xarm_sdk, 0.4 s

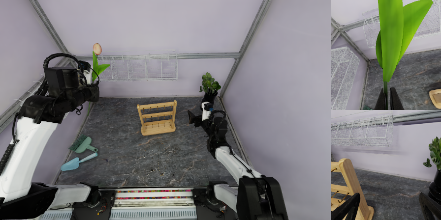R 390 -244 250, 94 34 -5, 34 -94 -5, 93. L 382 260 433, 89 11 -44, -1 -96 -26, 4. Camera -51 -60 791, 64 -1 -77, -2 -100 0
right.set_servo_cartesian([389.9, -244.0, 249.8, -130.8, -85.9, -29.1])
right.set_gripper_position(845)
left.set_servo_cartesian([381.8, 260.3, 433.2, -149.3, -58.9, -27.7])
left.set_gripper_position(39)

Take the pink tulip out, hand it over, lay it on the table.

right.set_servo_cartesian([281.1, -140.2, 241.7, -140.8, -67.3, 2.4])
right.set_gripper_position(848)
left.set_servo_cartesian([348.4, 148.4, 380.0, -206.8, -67.1, 28.0])
left.set_gripper_position(0)
